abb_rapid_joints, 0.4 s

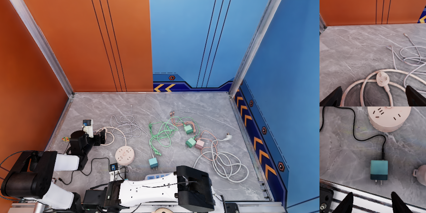R joints 89 115 89 -54 25 72, 77 113 88, 43 15 -89, 27 -96 -3, 57. L joints -1 90 20 45 0 1, 380 295 81, 92 -2 -40, -2 -100 -1, 94. Camera -124 -61 875, 65 0 -76, 0 -100 0
T_ROB_R: MoveAbsJ [89.4,115.1,88.8,-54.1,25.2,71.9], vmax, fine, tool0;
T_ROB_R: g_MoveTo 57.2;
T_ROB_L: MoveAbsJ [-0.7,89.7,20.0,45.4,0.4,0.8], vmax, fine, tool0;
T_ROB_L: g_MoveTo 94.2;

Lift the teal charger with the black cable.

T_ROB_R: MoveAbsJ [89.9,116.2,87.0,-53.5,27.9,72.8], vmax, fine, tool0;
T_ROB_R: g_MoveTo 56.7;
